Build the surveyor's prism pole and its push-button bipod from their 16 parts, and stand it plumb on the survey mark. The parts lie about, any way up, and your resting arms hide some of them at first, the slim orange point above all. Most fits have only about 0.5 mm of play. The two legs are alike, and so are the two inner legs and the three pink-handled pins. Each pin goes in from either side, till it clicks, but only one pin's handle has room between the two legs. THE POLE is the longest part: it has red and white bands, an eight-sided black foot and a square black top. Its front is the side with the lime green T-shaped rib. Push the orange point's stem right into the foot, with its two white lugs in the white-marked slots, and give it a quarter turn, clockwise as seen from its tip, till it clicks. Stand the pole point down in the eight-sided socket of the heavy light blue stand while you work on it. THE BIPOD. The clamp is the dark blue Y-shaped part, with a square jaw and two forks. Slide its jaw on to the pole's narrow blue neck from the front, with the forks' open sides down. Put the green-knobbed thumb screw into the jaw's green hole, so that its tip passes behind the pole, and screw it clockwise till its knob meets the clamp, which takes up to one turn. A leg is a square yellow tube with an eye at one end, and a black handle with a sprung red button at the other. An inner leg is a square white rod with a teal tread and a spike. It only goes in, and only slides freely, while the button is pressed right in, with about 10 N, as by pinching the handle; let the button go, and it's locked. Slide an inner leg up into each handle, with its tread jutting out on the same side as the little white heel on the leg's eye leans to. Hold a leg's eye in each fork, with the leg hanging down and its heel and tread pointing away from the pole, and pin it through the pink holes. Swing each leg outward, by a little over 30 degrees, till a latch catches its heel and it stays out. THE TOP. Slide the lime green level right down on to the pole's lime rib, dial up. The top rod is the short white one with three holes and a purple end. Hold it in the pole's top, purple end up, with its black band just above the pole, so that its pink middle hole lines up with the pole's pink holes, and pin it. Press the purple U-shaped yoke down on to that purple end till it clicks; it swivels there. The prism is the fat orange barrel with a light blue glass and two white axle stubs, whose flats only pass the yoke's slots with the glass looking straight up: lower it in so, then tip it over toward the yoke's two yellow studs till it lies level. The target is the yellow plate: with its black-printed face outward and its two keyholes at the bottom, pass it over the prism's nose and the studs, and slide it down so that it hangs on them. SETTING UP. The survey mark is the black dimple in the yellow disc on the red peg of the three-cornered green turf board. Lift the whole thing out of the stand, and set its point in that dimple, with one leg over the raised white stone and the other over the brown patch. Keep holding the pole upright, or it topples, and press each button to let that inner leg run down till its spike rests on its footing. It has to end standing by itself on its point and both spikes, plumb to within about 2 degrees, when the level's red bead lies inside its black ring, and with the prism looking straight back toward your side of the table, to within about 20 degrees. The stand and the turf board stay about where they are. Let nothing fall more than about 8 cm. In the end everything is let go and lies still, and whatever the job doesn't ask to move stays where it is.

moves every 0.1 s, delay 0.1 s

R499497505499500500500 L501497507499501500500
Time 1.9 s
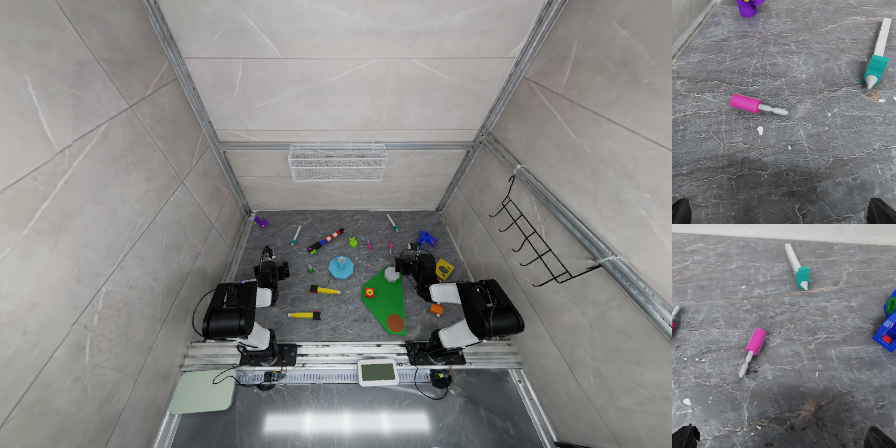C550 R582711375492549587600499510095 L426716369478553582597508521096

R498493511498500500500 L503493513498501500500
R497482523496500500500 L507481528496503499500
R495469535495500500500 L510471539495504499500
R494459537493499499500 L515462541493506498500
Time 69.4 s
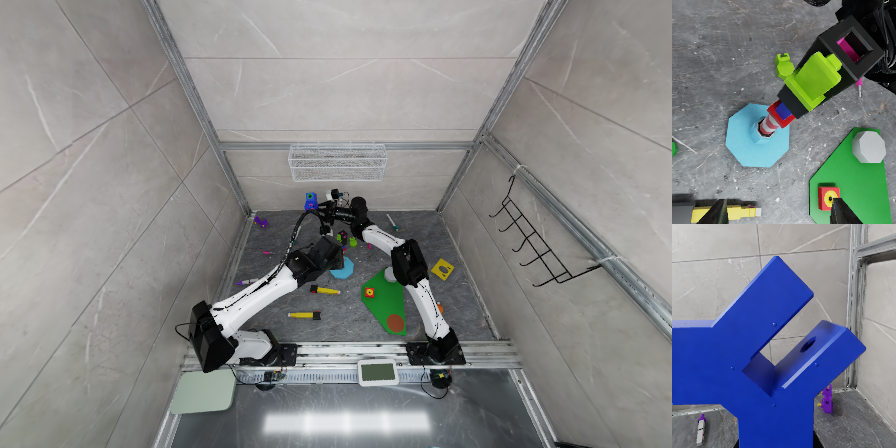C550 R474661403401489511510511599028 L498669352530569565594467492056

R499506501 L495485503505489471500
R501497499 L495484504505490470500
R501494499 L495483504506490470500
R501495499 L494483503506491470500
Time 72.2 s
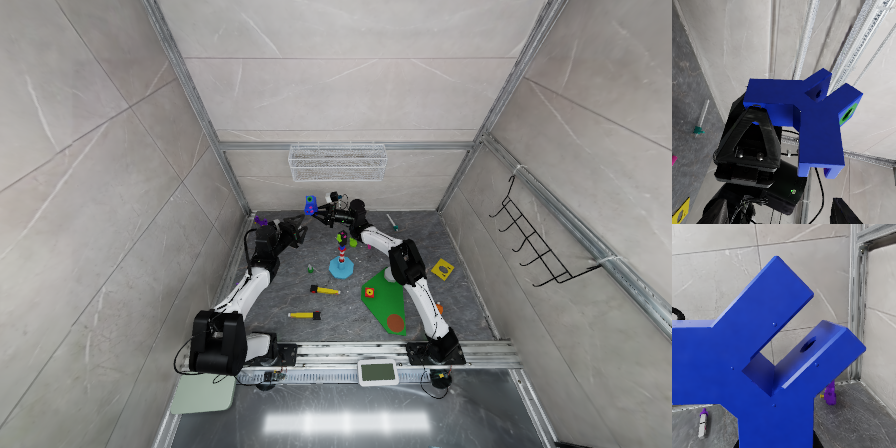C550 R474663403401489510509512599028 L469655383555510583490402519056

L499478505507504496500
L499478504507503497500
L501480502507503497500
L503482499507503498500
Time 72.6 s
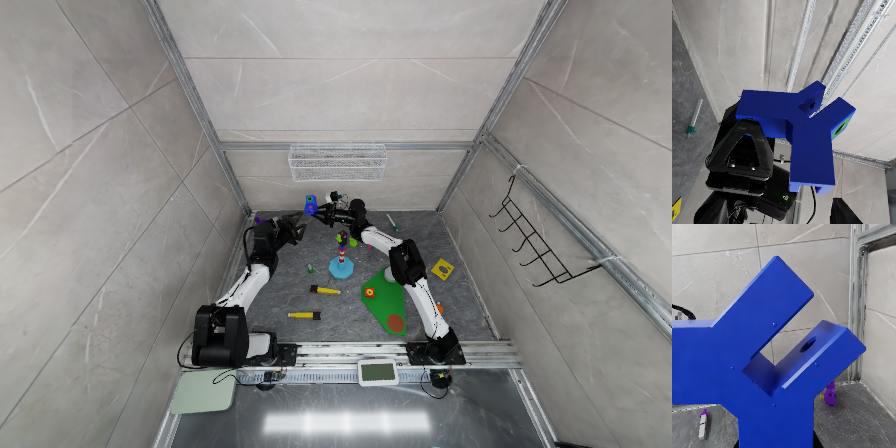C550 R474662403401489510509511599028 L468653385556508582487403519056

R500502500 L503483498507503499500
R499502500 L503483498507503499500
R499503500 L503483498507503499500
R500502501 L503484498507502499500
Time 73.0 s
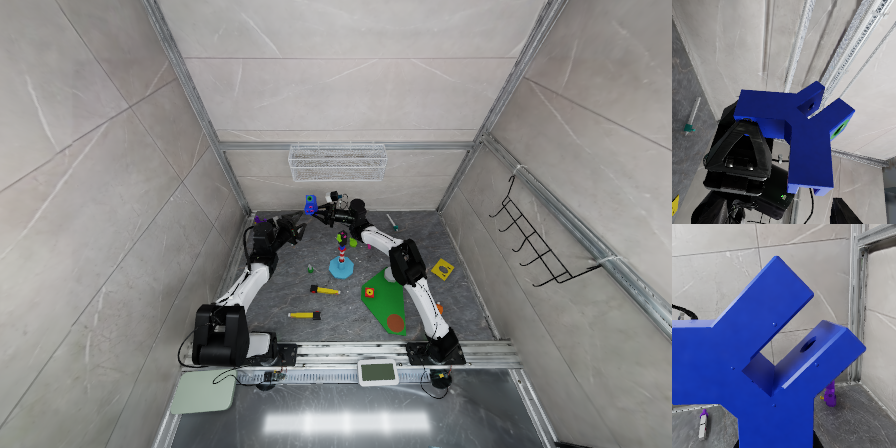C550 R474662403401489510509511599028 L468653385557507582486403518056

R500502501 L503486498507502500500
R500502501 L502489499505501500500
R499502500 L501493499503501500500
R500502500 L501497499
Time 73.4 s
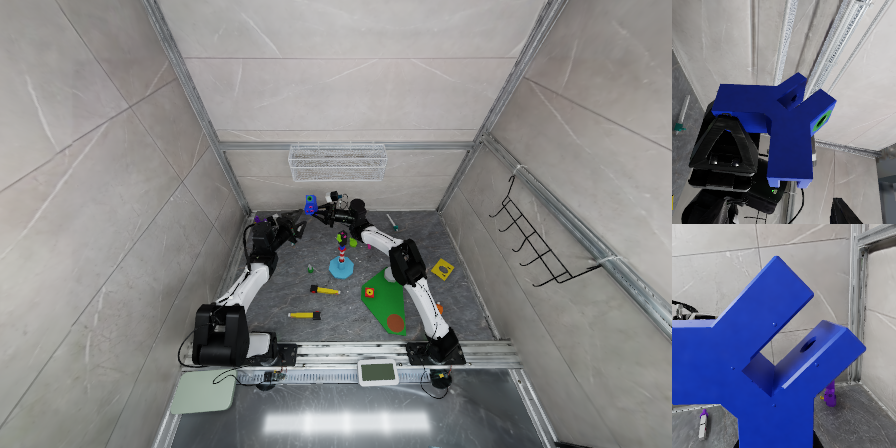C550 R474662403401489510509511599028 L468649385558503581486402513056

R500502501
R500502500
R500502500
R500502500
R500502501
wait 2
L501501502
L503500504
L506499509
L508500514
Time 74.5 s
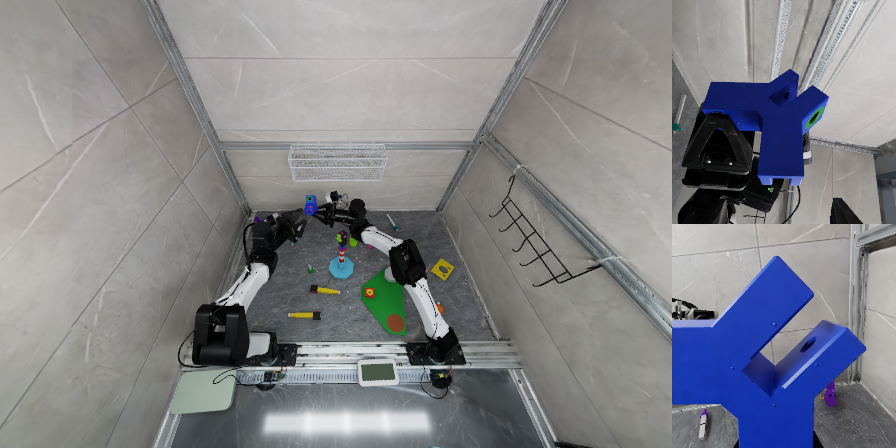C550 R474662403401489510509511599028 L469648385559502581486402512056

L511501517500500501500
L511502516
L507500512
L506498510
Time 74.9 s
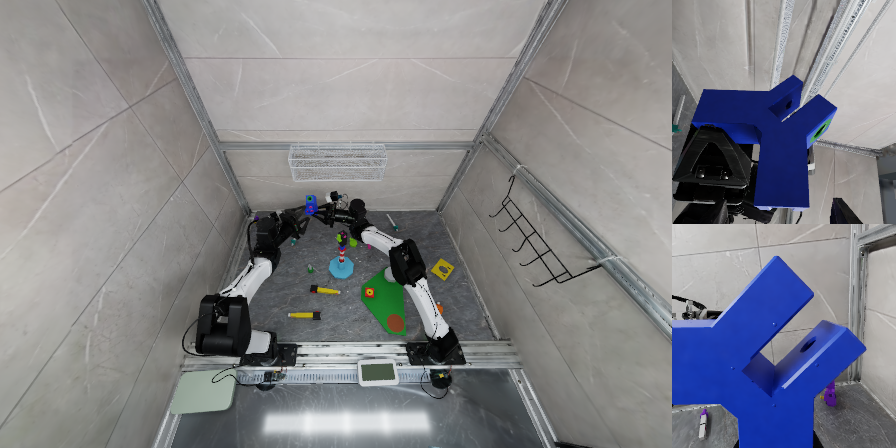C550 R474662403401489510509511599028 L472649390559503580486402514056

L506498509
L507498510
L507499510
L506499510
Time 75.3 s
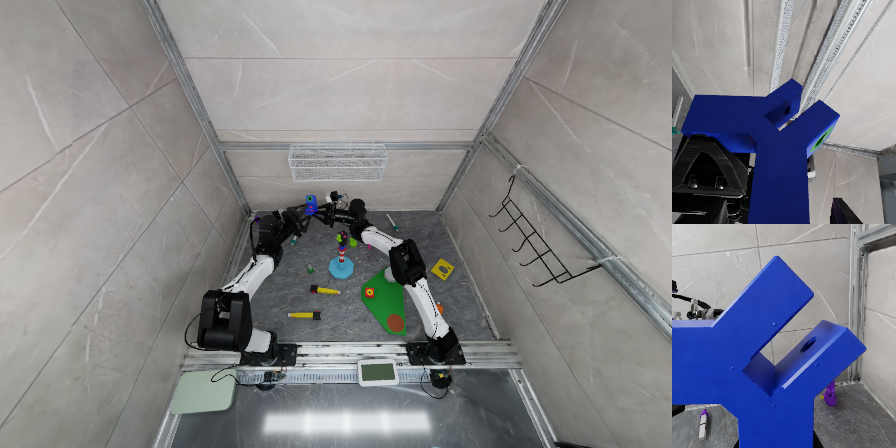C550 R474662403401489510509511599028 L473649392559503581486402514056

L506499510
L505499508
L504499505
L503499503
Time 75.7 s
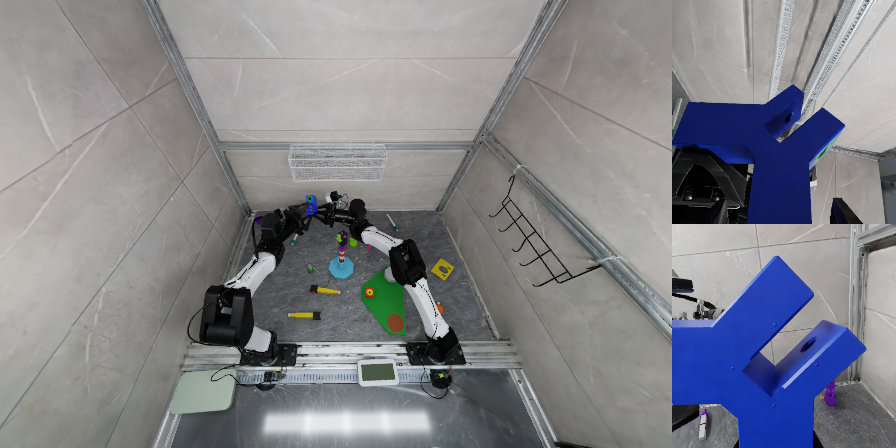C550 R474662403401489510509511599028 L474649393559503581486402514056

L502498503
L502498503
L502498503
L502499502
L502500502
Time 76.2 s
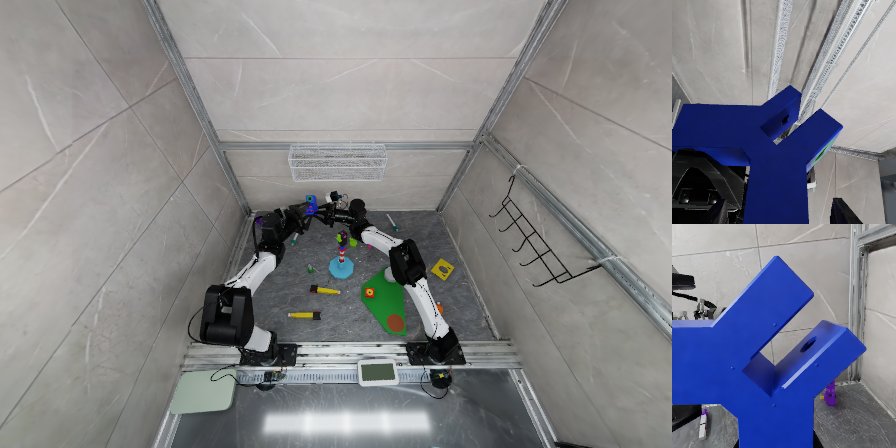C550 R474662403401489510509511599028 L474648394559502581486402513056

hold
hold
hold
hold
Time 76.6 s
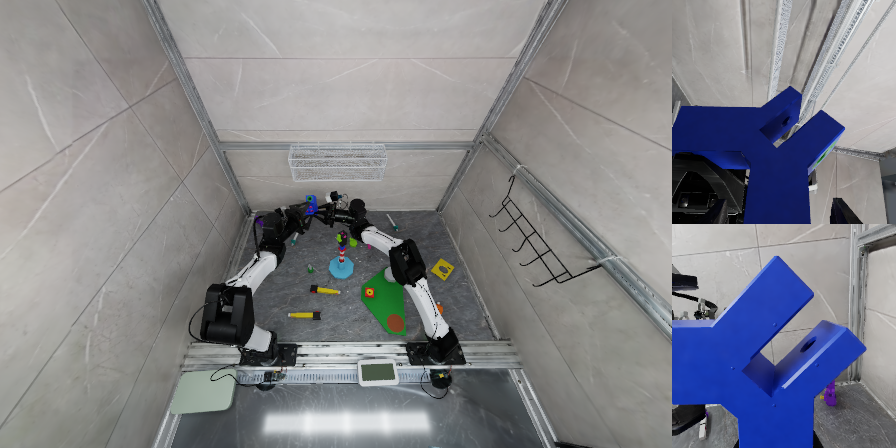C550 R474662403401489510509511599028 L475649394558502581487402512056

hold
L500500499500499500460
L500500499500499500460
L500500499500500500463
L499499499501500500473
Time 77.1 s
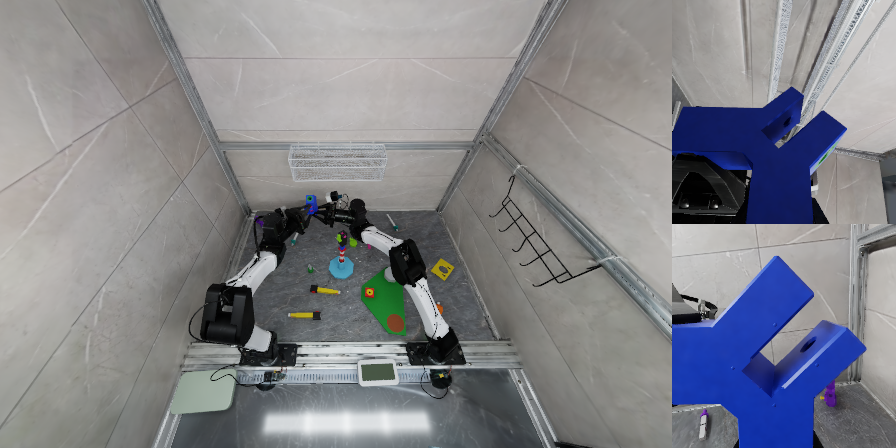C550 R474662403401489510509512599028 L475649394558502581487402512028

L499499499501500500473
L500500499500500500473
L500499499
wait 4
R501502501
R501502501500500500540
R501502501500500500540
R500502500500500500534
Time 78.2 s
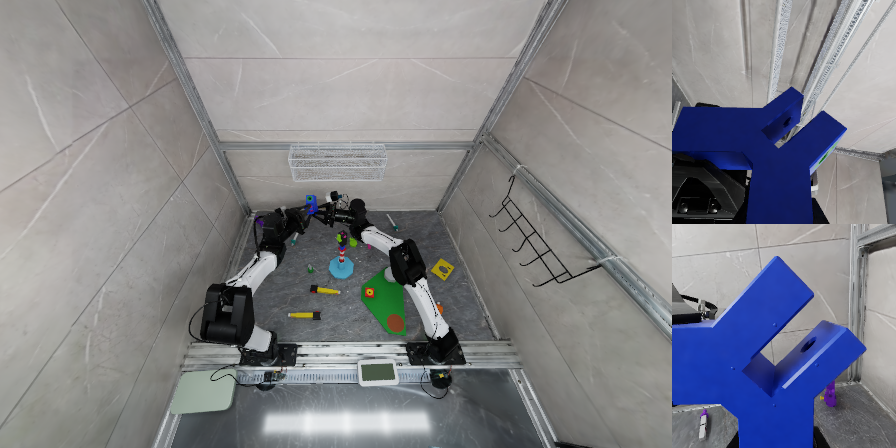C550 R474662403401489510509511599064 L475649394558502581487402512028

R499503500
R500503500
R500503500
R500503500
R500503500
R502503500 L500500500
R503503500
R508504499
R512505498
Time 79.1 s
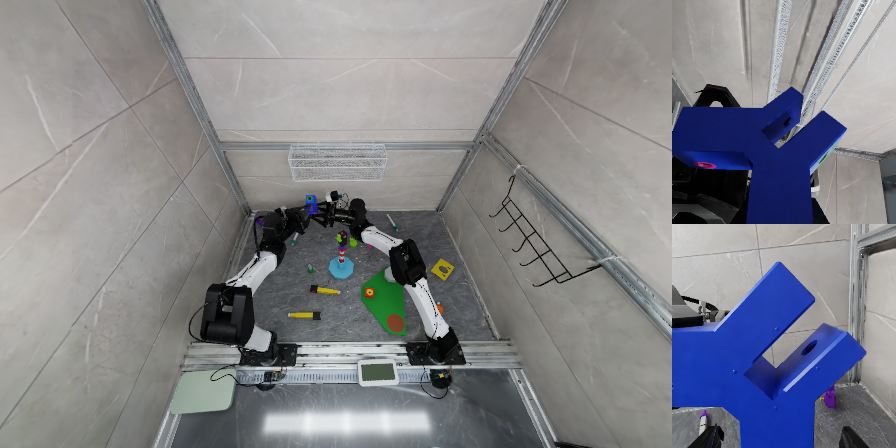C550 R474662403401488510509511599068 L475649394558502581487402512028

R520506497
R528500497
R539491494504502502500
R546479490508503504500
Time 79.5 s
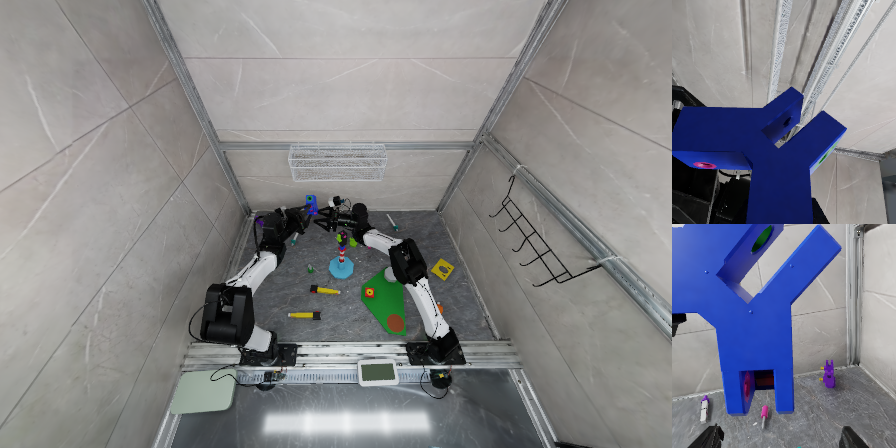C550 R480673404401493512511516598068 L475649394558502581487402512028

R537467489510503505500
R537463487513504506500 L501502498500500502490
R539468484514506506500 L501503495501499504490
R542476483513507505500 L502504493501499505490
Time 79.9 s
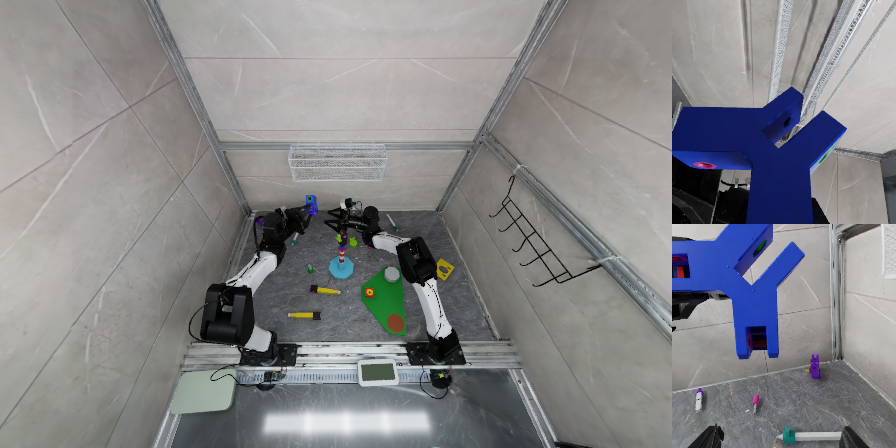C550 R490672402402490516515512598068 L475649394558503581488402513028

R547478486514509505500 L502506489502498508490
R549477488515510505500 L502512486502497511490
R550477487516511505500 L502517484501496513490
R549477486516512505500 L501520483501496515490
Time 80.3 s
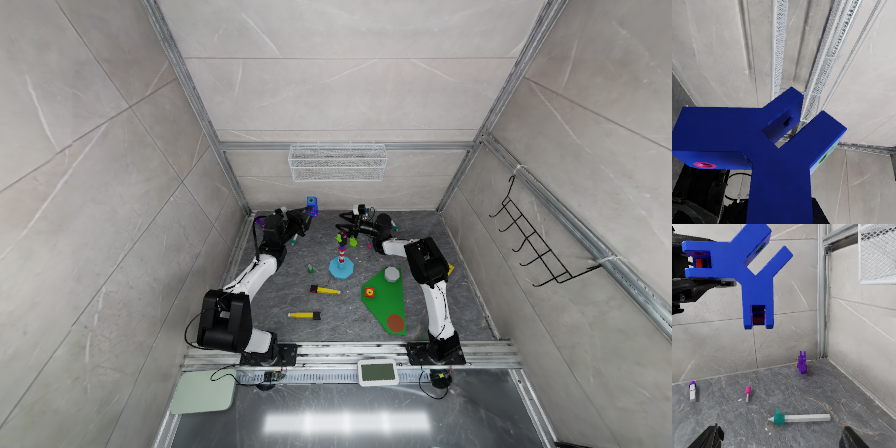C550 R504673399404487523523506597068 L476649391557504582495401509028

R548478485516512504500 L501521482501495517490
R545480485515512504500 L500521483502495518490
R538485477511511504500 L500523482502495520490
R532491469506511504500 L500524482502495521490
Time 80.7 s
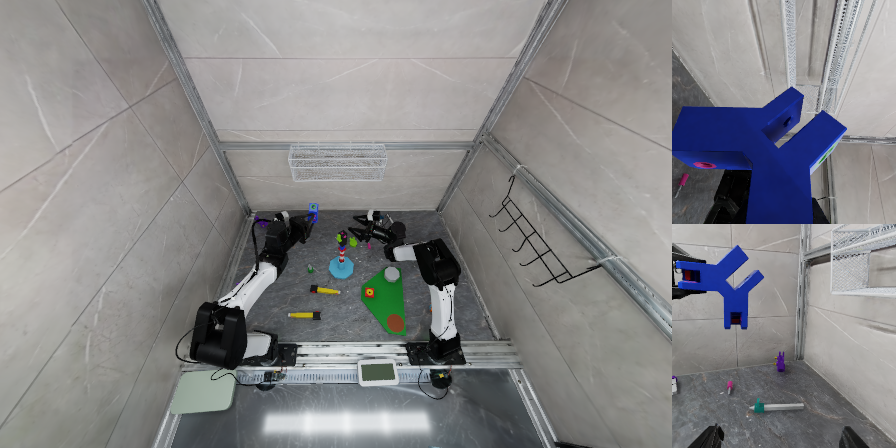C550 R519674395407483534535497594068 L478652383554511584512401505028

R522491471504509504500 L498522486501496518490
R513492469501508504500 L498521487500496518490
R507495468497509503500 L497521488500497518490
R504502462493508503500 L499523485500497519490
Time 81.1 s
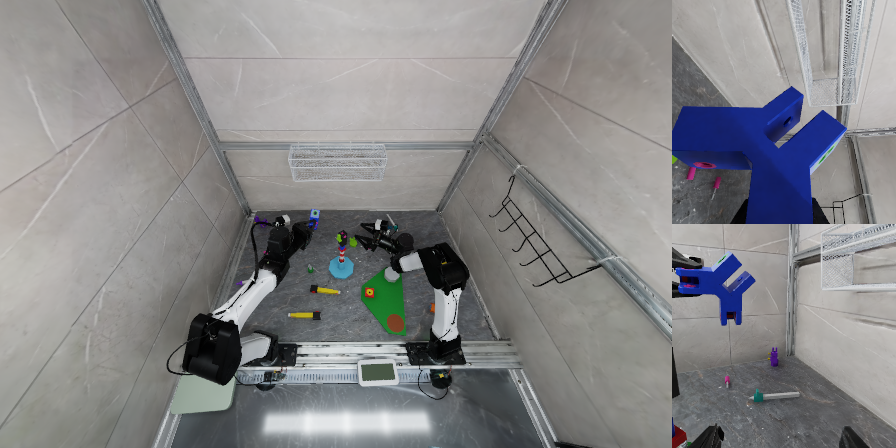C550 R525678386411483542542502591068 L479655378550517585528404502028

R500504459491508502500 L499524484500498519490
R500506460491508502500 L499524485500497519490
R501508461490509501500 L498523486500497519490
R502509462490510500500 L498523486501498520490
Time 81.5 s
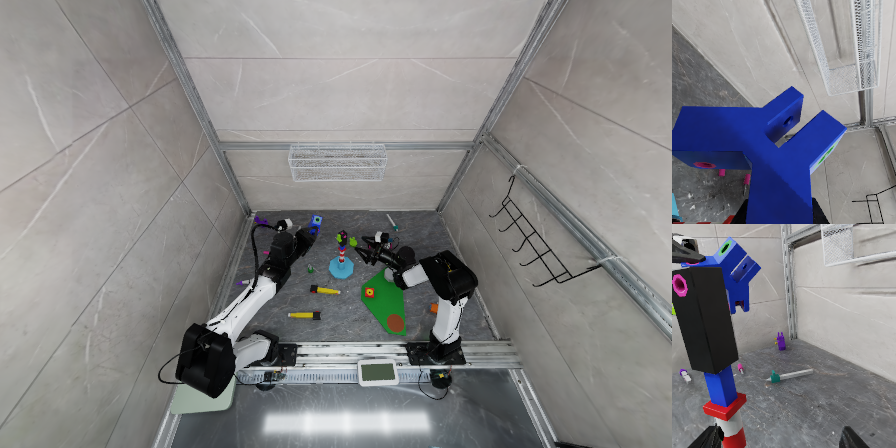C550 R524682373413489548547511588068 L480658373547522585542409500028

R502510463490510499500 L498523485501498521490
R503511468490509499500 L497523486500498520490
R505511475491508498500 L498524484500498522490
R506511480492508498500 L497526483501498525490
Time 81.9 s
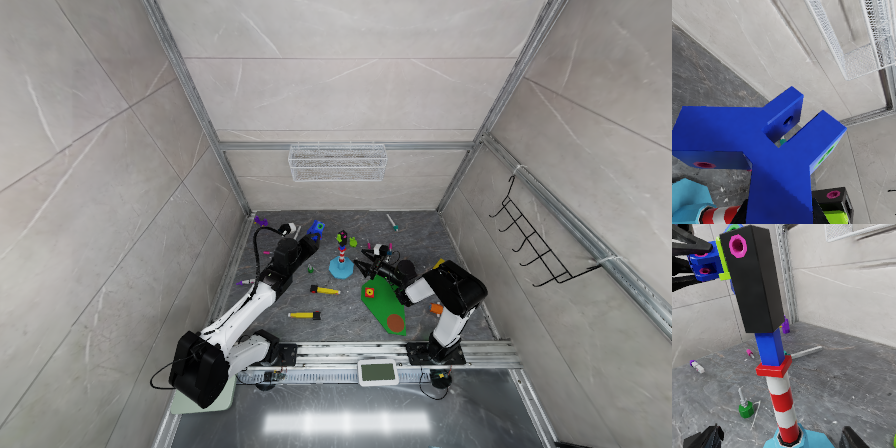C550 R523687361416496554553518583068 L482661368543527586557418497028

R506507488494506499500 L498528481501499527490
R504502493496504500500 L498529481501499528490
R504499498498503501500 L499531483501498529490
R503498497 L501532484501498529490
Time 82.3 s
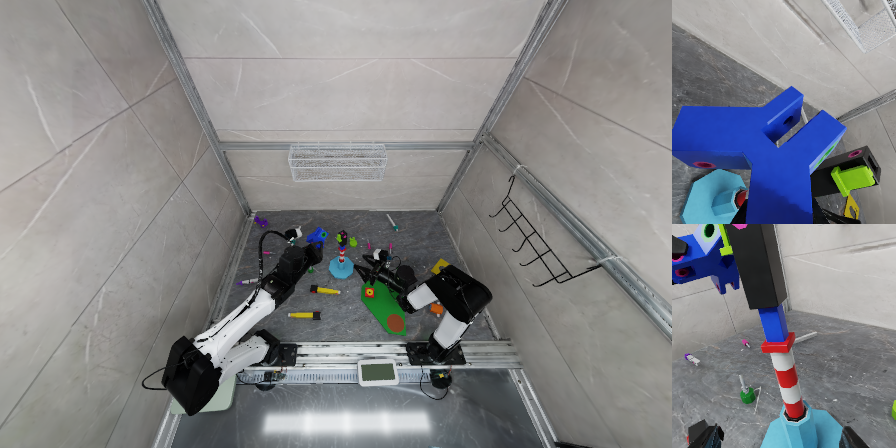C550 R524690358419501559558521579068 L485666360538534586576436491028

R503497495 L502534486502498530490
R502497494 L503534488503498530490
R501497495 L503534489504498530490
R500496497 L503535491504498529490
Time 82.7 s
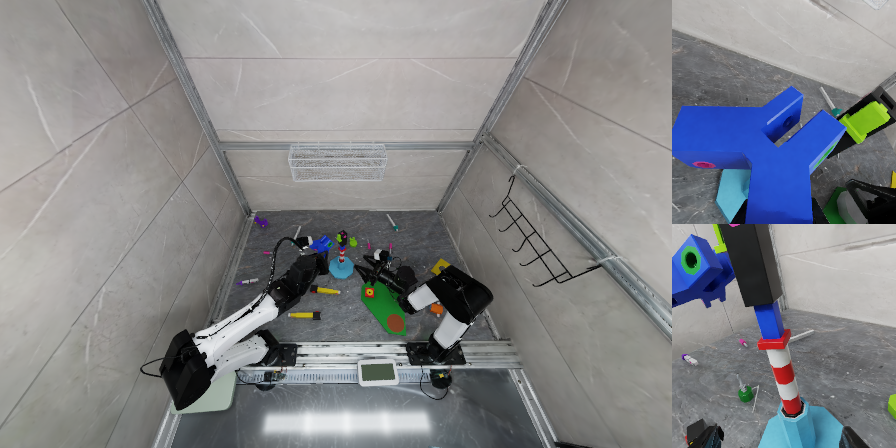C550 R524689357420501559558522578068 L489672354533539586589458485028

R500498499 L498528496503496523490
L498523499503496520490
L499518500504496517490
L502518499504497516490
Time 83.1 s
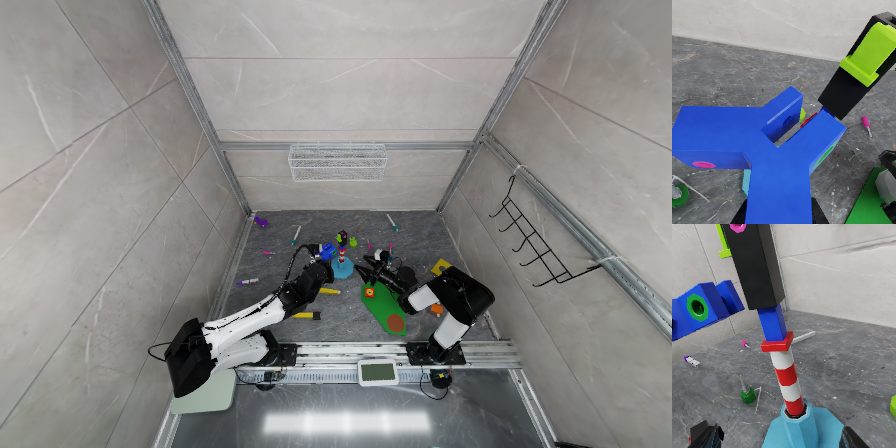C550 R524689357420501559558522578068 L491678351526542587596477483028

L502515501503497512490
L501513504503496509490
L501511506502496507490
L502510506502497506490
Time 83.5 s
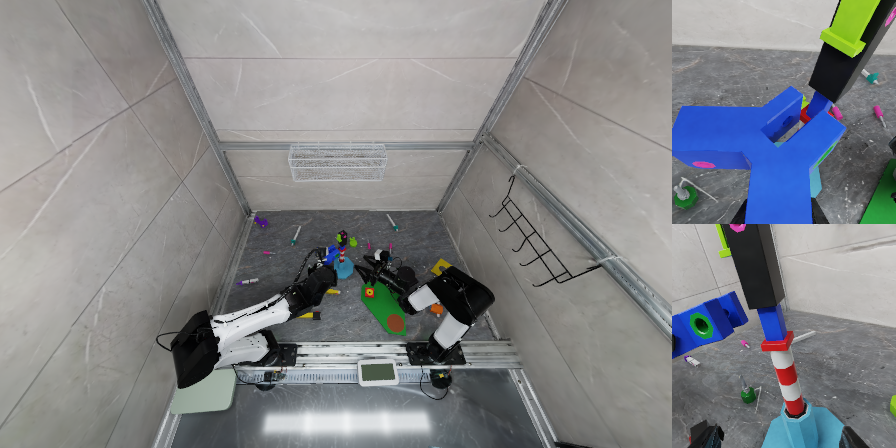C550 R524689357420501559558522578068 L494681351523542588597486482028

L503508507501497504490
L504505508501497503490
L503503507501497502490
L502500506502497501490
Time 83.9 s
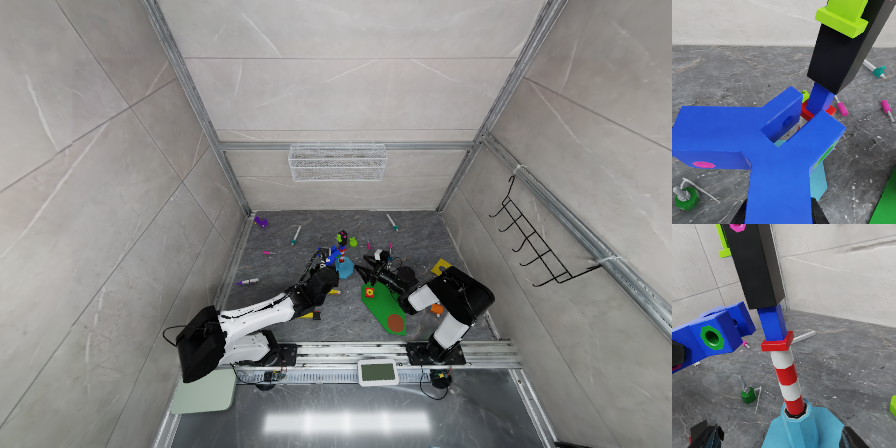C550 R524689357420501559558522578068 L495683352521543588598490482028

L500498505502497500490
L500498505502497500490
L500499505502497501490
L500500505501497501490
